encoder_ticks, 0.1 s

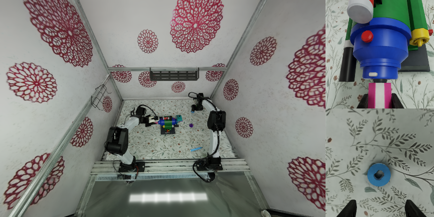R joints -1 132 114 -55 -2 -6, 525 -305 65, 33 2 -94, 10 -99 1, 58. L joints -11 95 59 -25 39 72, 346 130 111, 25 -69 -68, -95 -5 -31, 26. Camera -137 65 878, 65 -1 -76, -2 -100 0
2036,3555,3345,1426,2023,1979,58,1928,3126,2719,1762,2492,2869,26

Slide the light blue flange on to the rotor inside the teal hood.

2036,3576,3373,1428,2013,1968,59,1928,3126,2719,1762,2492,2869,0
